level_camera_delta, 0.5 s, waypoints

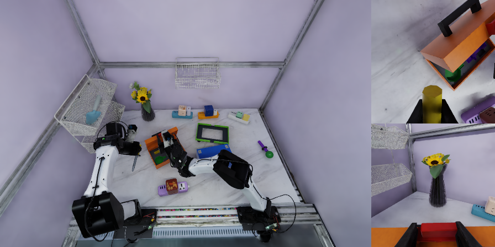R -131 684 490, -50 -9 86, 86 0 51, 47. L -251 699 410, 25 87 43, 96 -18 -20, 20. Camera 874, 0 77 64, 100 0 0

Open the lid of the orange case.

R500498503500499500487 L500500500500499501485
